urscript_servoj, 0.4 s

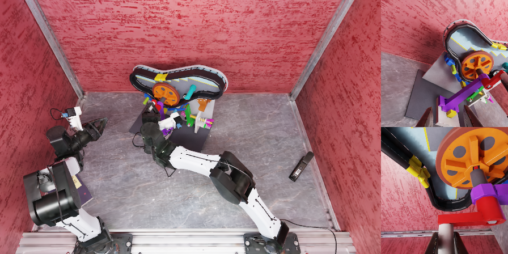R joints 57 135 105 31 51 92, 453 149 250, 99 10 2, 1 5 -100, 16. L joints 26 94 41 44 56 -33, 419 346 202, 84 -54 -9, -36 -67 65, 35. Camera -132 21 962, 57 -3 -82, -1 -100 3
servoj([0.9900, 2.3495, 1.8293, 0.5349, 0.8859, 1.6131]) # right
rq_move(211) # right
servoj([0.4483, 1.6376, 0.7087, 0.7718, 0.9860, -0.5843]) # left
rq_move(158) # left

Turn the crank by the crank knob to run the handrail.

servoj([0.9699, 2.2788, 1.7243, 0.5621, 0.9185, 1.6226]) # right
rq_move(222) # right
rq_move(159) # left
